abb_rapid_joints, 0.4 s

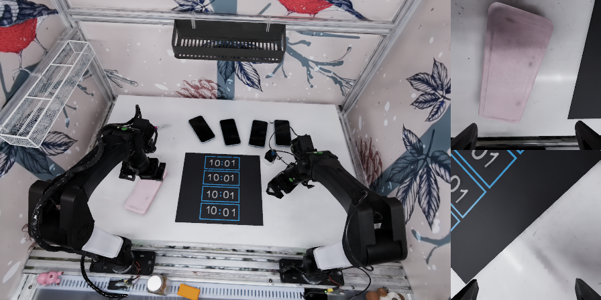R joints 10 85 54 -47 -18 -33, 273 -200 82, 13 35 -93, 72 -67 -15, 92. L joints -9 86 66 -69 0 -10, 252 259 116, 0 0 -100, 1 -100 0, 93. Camera -113 -13 872, 55 1 -83, 5 -100 2
T_ROB_R: MoveAbsJ [10.4,85.0,54.2,-46.7,-17.8,-33.2], vmax, fine, tool0;
T_ROB_R: g_MoveTo 92.5;
T_ROB_L: MoveAbsJ [-9.3,86.0,66.3,-69.2,0.4,-10.4], vmax, fine, tool0;
T_ROB_L: g_MoveTo 92.6;

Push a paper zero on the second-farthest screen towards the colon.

T_ROB_R: MoveAbsJ [11.9,83.7,59.4,-56.1,-7.8,-12.4], vmax, fine, tool0;
T_ROB_R: g_MoveTo 93.2;
T_ROB_L: MoveAbsJ [-9.3,84.9,66.0,-69.6,0.5,-10.3], vmax, fine, tool0;
T_ROB_L: g_MoveTo 93.4;
